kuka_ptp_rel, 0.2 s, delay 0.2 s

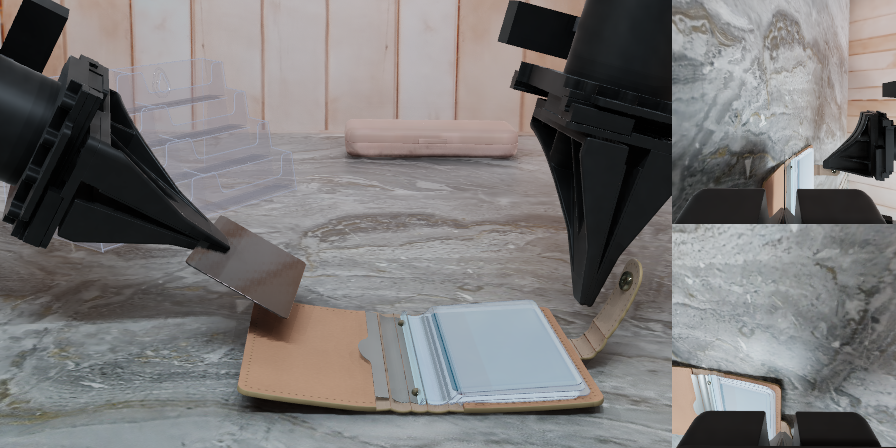R joints 19 96 59 -50 -14 18, 216 -174 36, -5 24 -97, 2 -97 -24, 0. L joints -31 98 33 29 36 -58, 237 13 49, 26 -84 -48, -1 -49 87, 0. Camera -190 -52 187, 96 0 -29, 0 -100 0

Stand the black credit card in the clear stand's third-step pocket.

R: PTP_REL {A1 0.15, A2 0.60, A3 -0.18, A4 0.82, A5 0.43, A6 0.18}
L: PTP_REL {A1 0.53, A2 0.15, A3 9.00, A4 -14.98, A5 -2.71, A6 9.40}
